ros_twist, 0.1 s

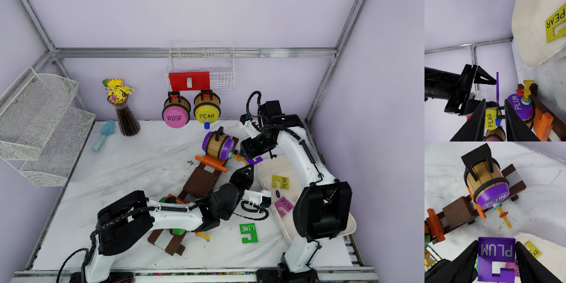R 391 -197 204, 32 34 -89, 53 -84 -13, 57. L 311 -190 198, 83 -55 -6, 2 14 -99, 29. Camera -126 -55 884, 64 -1 -77, -2 -100 0

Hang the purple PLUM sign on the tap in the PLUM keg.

right_twist: {linear: {x: 0.000, y: 0.000, z: 0.000}, angular: {x: 0.00, y: 0.00, z: 0.00}}
right_gripper: {position: 0.017}
left_twist: {linear: {x: 0.017, y: -0.013, z: -0.003}, angular: {x: 0.00, y: 0.00, z: 0.00}}
left_gripper: {position: 0.030}
